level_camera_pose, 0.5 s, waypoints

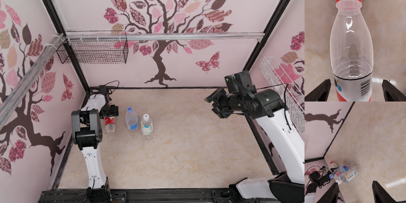R 248 525 436, -26 76 60, 59 62 -52, 56. L -280 822 586, -4 98 19, 99 0 17, 81. Camera 874, -1 76 65, 100 1 0
R562631359474576560559562448056 L430706396496598519599500517081

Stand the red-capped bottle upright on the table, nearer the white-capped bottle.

L430709396500600499599500516082
